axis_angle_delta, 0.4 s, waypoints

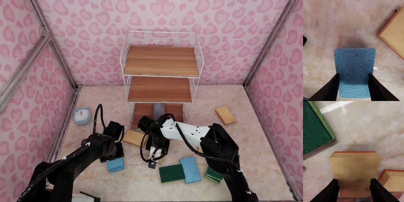R 270 33 28, 2 3 -100, 27 96 3, 57. L 240 245 49, 22 6 -97, 28 -96 1, 60. Camera -111 55 885, 64 0 -77, 0 -100 -1

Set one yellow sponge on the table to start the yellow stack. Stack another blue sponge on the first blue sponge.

right position: -0.4 -0.6 -1.0; rotation: -0.51 0.25 0.82 1.2; gripper: 1.6
left position: -0.2 -0.2 -1.2; rotation: 0.17 0.68 -0.71 1.5; gripper: 1.9
